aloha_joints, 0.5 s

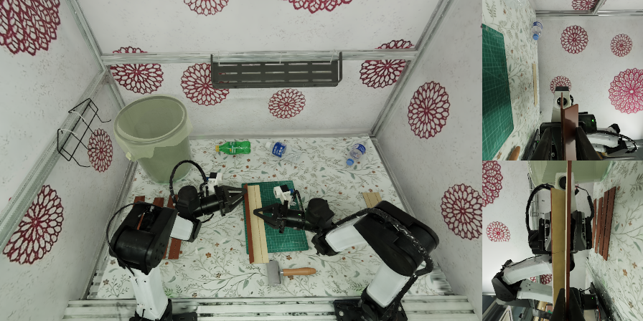R joints 32 102 27 73 -42 91, 269 1 167, 27 96 -1, -1 -1 -100, 2. L joints -18 110 38 73 56 -89, 344 44 168, 27 -96 1, -2 1 100, 23. Camera -104 68 878, 64 -3 -77, -7 -100 -2
[-0.314, 1.923, 0.657, 1.271, 0.970, -1.561, 0.25, 0.563, 1.774, 0.466, 1.277, -0.728, 1.584, 0.02]

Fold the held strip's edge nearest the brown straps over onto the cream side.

[-0.324, 1.932, 0.651, 1.263, 0.981, -1.557, 0.24, 0.560, 1.775, 0.469, 1.288, -0.739, 1.584, 0.00]
